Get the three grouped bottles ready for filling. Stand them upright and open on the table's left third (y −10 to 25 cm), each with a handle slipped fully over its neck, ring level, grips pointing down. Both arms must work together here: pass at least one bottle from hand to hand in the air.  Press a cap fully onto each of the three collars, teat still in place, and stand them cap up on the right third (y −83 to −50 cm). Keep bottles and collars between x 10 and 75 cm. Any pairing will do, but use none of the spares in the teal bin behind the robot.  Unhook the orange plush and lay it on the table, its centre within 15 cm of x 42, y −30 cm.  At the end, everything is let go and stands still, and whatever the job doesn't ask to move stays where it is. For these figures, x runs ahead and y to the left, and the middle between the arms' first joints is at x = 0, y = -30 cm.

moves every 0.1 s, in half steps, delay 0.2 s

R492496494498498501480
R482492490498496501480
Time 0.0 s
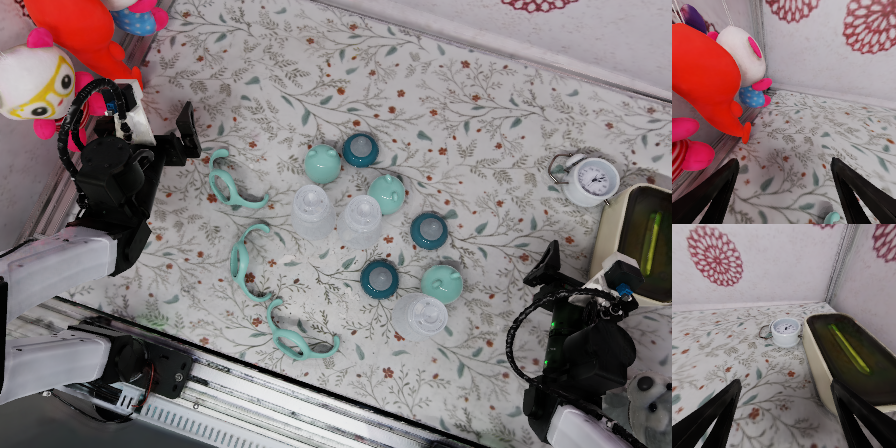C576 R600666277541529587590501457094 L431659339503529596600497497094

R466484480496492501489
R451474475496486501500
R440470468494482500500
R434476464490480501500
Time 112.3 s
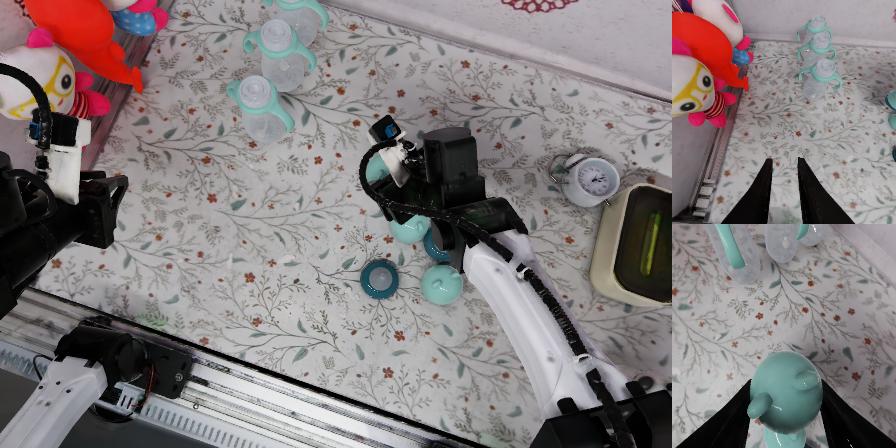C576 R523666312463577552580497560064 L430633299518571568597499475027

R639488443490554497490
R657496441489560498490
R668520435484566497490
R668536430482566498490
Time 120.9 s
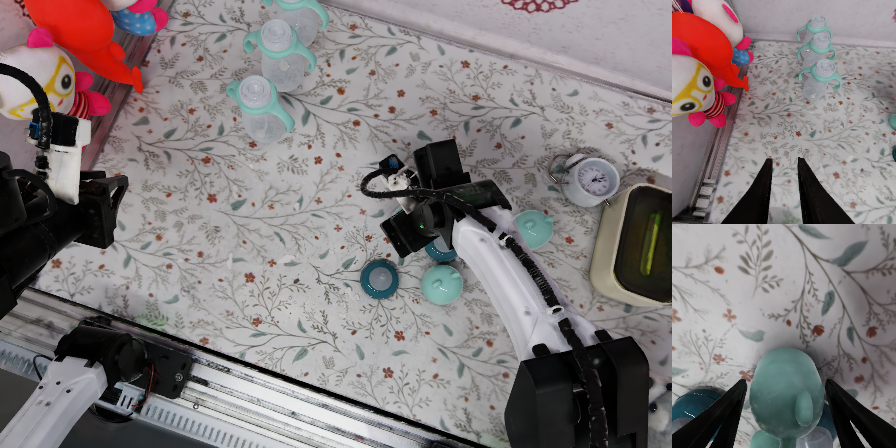C576 R535686295488598515583501556082 L430633299518571568597499475027

R500502500499500498460
R500502500499500498460
R502502499499500498460
R499484503
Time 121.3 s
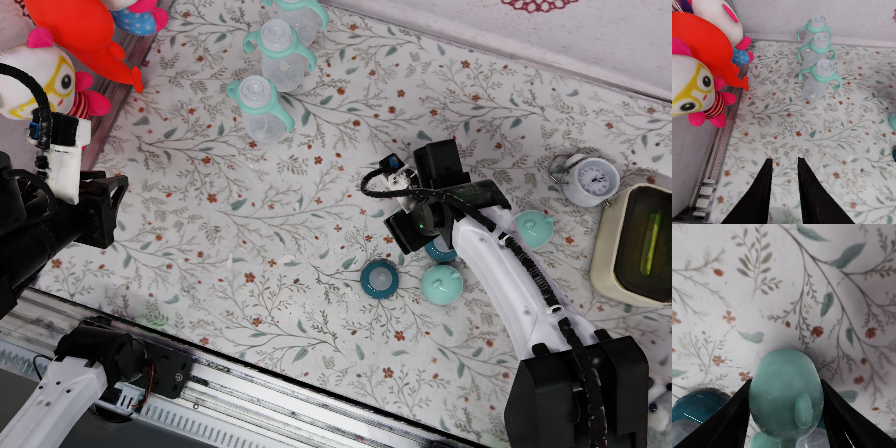C576 R535686296488598516583501556066 L430633299518571568597499475027

R496466506
R488430491503502501490
R483404470505506502490
R478398419508510506490
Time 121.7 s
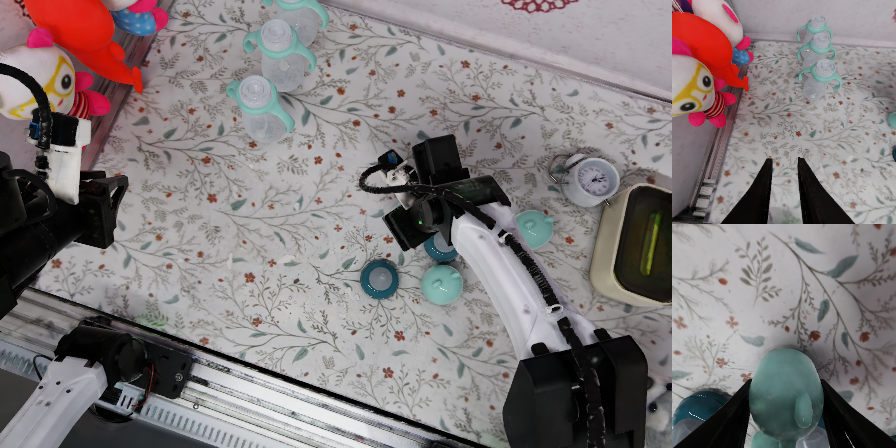C576 R534684297488598517583501556066 L430633299518571568597499475027

R472388383518514509490
R472412366521516512490
R472440378523518511490
R479470410522518509490
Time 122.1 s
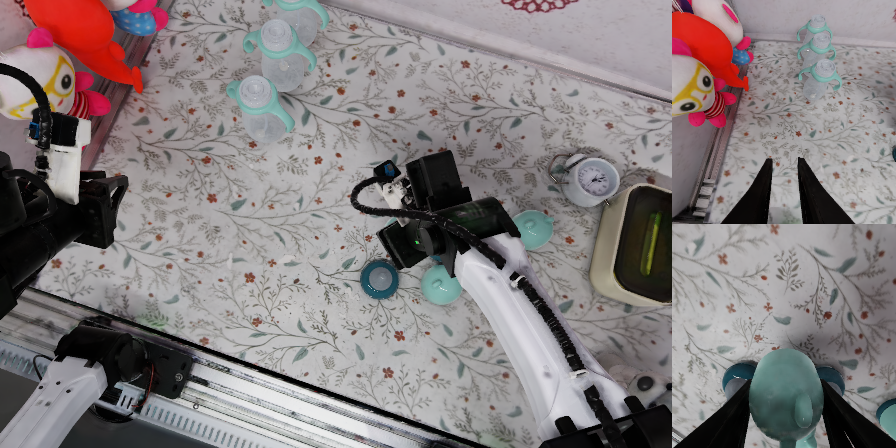C576 R530672285486597520585502553066 L430633299518571568597499475027

R486486429520518508490
R493488456517516507490
R496484472517514505490
R499482492516510503490
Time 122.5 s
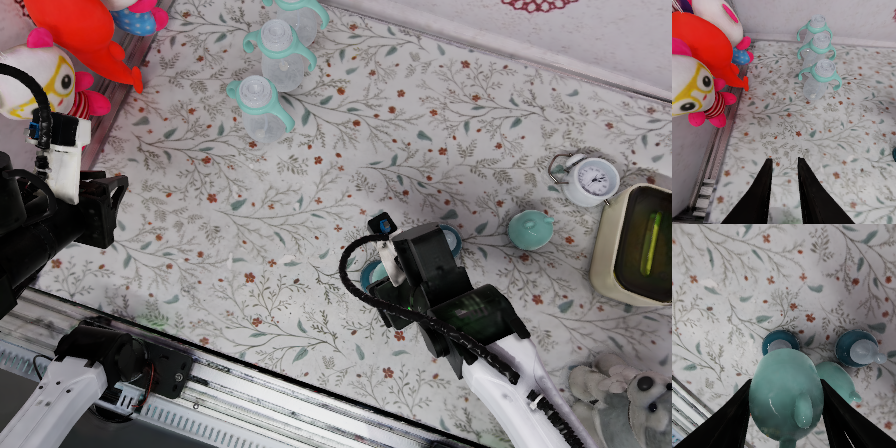C576 R525669267483595526587502549066 L430633299518571568597499475027

R504486499513508502490
R508486504511506500490
R510488503509504501490
R509486501509502501490
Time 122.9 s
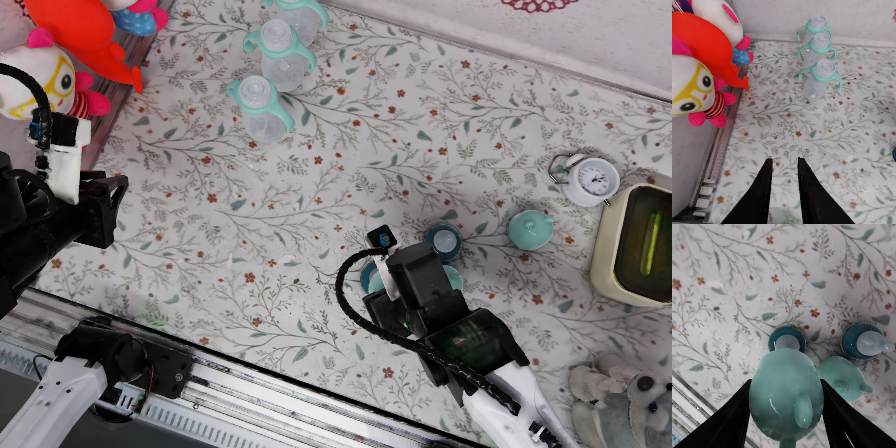C576 R524668264482594530589502546066 L430633299518571568597499475027

R509488501508502499490
R509488501506502500490
R505492502
R504498501
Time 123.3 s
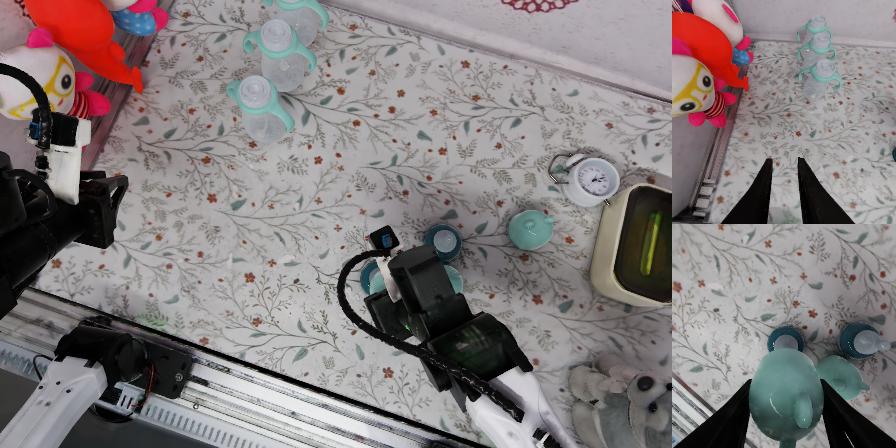C576 R524667265482593533589501545066 L430633299518571568597499475027

hold
hold
hold
hold
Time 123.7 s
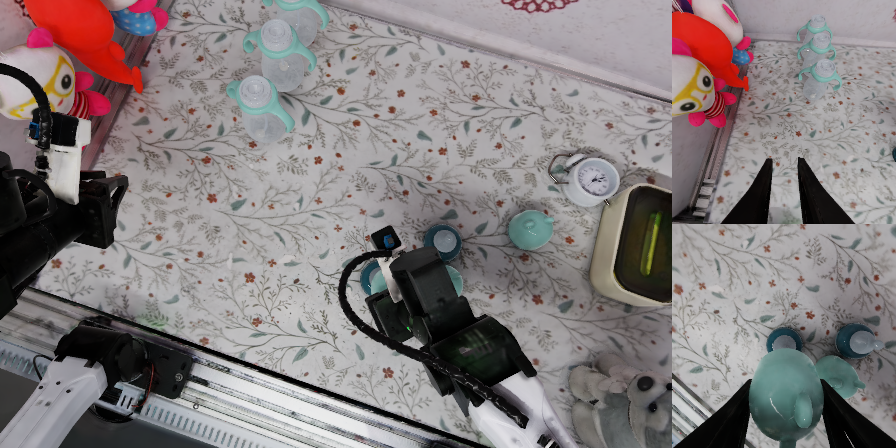C576 R524666265482592534589501545066 L430633299518571568597499475027

R492504513
R484508527497500499490
R478518540495500498490
R475524549492500496490
R482530538490500497490
R488534525490500495490
R492540513487500494490
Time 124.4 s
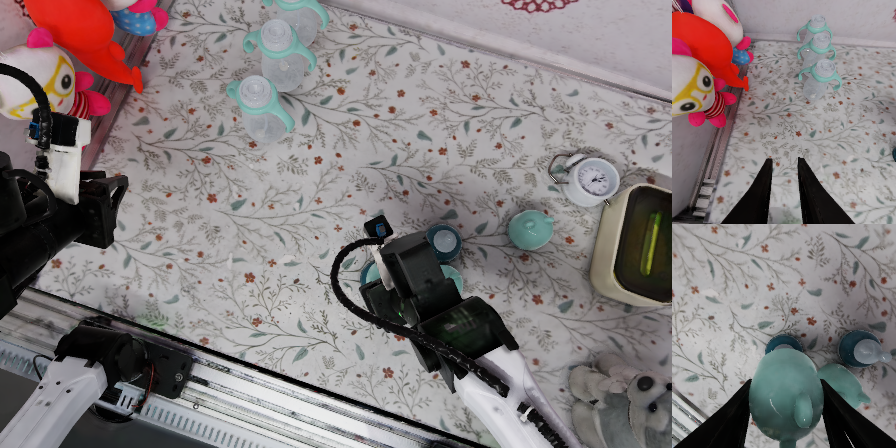C576 R523670269484594531589501545066 L430633299518571568597499475027

R493542511487500494490
R495538510488500496490
R494534508490500495490
R494520508495500498490
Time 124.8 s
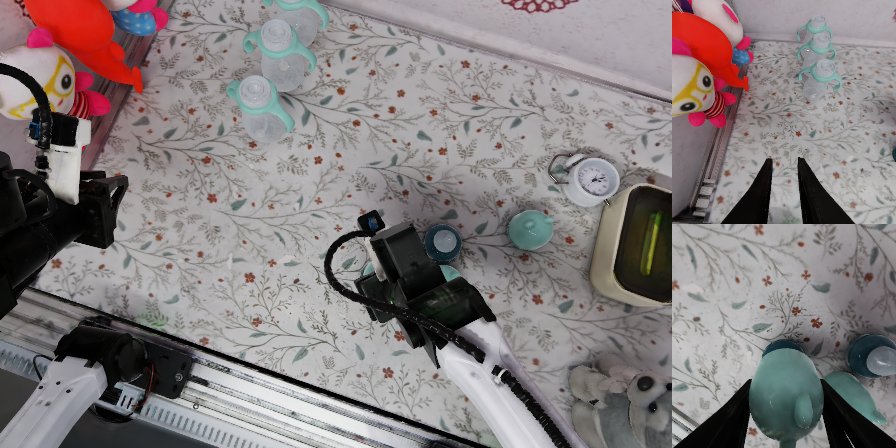C576 R522676270487596525590501545066 L430633299518571568597499475027

R493510511
R493504511
R494504508
R494504508
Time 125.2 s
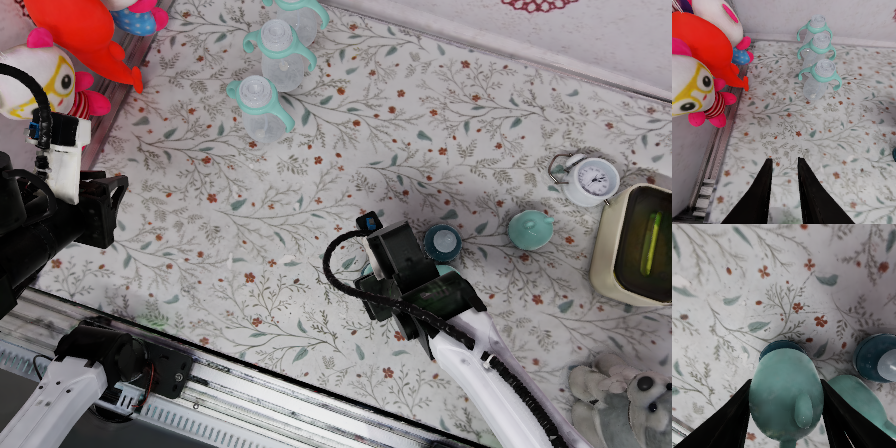C576 R522679270488597522590501544066 L430633299518571568597499475027

R494504508
R496504506
R497504503
hold
hold
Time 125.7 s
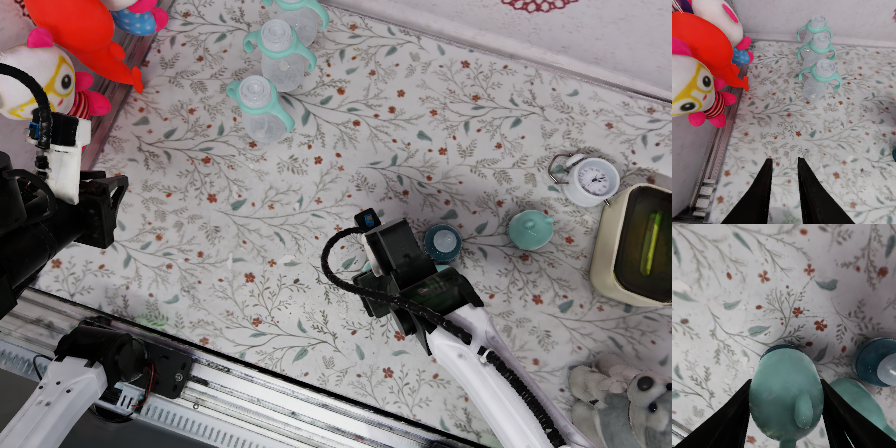C576 R522679271488597522590501544066 L430633299518571568597499475027

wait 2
R501506496496500499490
R501514496495500498490
R502520495492500496490
R502522493492500496490
